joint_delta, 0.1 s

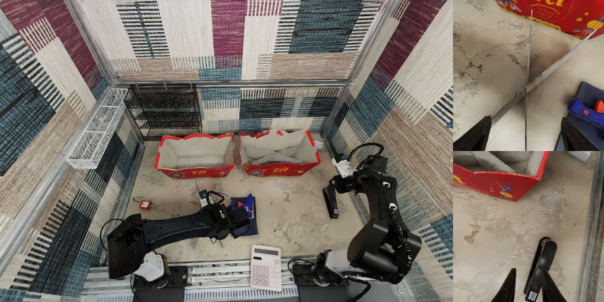R joints -30 81 64 -46 -23 -39, 322 -416 168, 54 13 -83, 24 -97 1, 29. L joints -66 87 59 -63 -41 -92, 204 121 129, 60 28 -75, 44 -90 1, 77. Camera -106 46 903, 64 0 -77, -1 -100 -1

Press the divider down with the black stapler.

R461458413574526558501 L500500500500500500501
